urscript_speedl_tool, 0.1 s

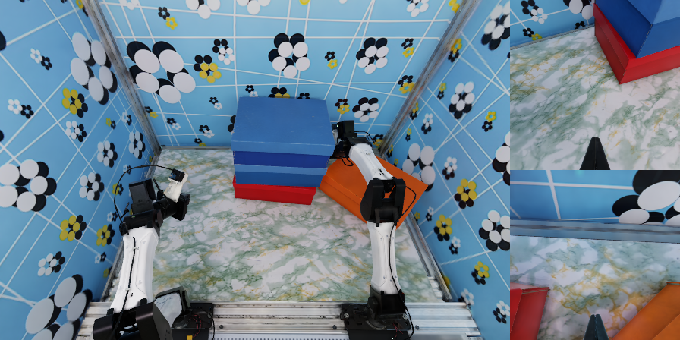R 344 786 744, -4 81 59, 100 1 6, 0. L -229 676 435, 35 59 73, 91 -1 -42, 0. Camera 885, 0 77 63, 100 0 0

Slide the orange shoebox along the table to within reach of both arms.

speedl(in_tool([-0.093, -0.009, -0.063, 0.01, -0.18, -0.05]), a=5) # right
rq_move(255) # right
speedl(in_tool([0.000, 0.000, 0.000, 0.00, 0.00, 0.00]), a=5) # left
rq_move(255) # left
